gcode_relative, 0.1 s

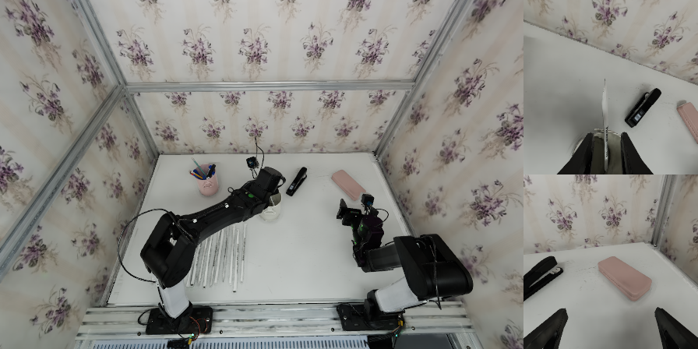R 364 -314 118, 98 -13 -17, -14 -99 -4, 84. L 425 33 185, 84 -10 -54, 11 -93 34, 25. Camera -126 51 877, 65 -1 -76, -2 -100 0

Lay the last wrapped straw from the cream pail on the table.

T2 G91 G1 X5.8 Y-0.7 Z-4.0 A0.0 B0.0 C0.0 S25.3
